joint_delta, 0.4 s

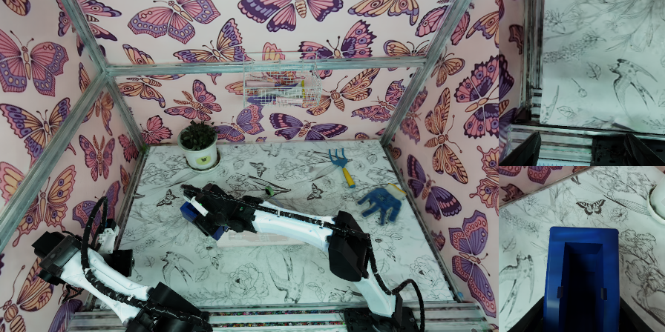R joints 64 127 112 -30 7 3, 285 224 155, 41 58 -71, 83 -55 3, 59. L joints 62 62 58 -76 15 55, 129 446 166, 33 3 -94, 8 -100 0, 79. Camera -121 65 889, 64 0 -77, -2 -100 -2

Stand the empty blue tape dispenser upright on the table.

R531602672454429453490 L500500500500500500501
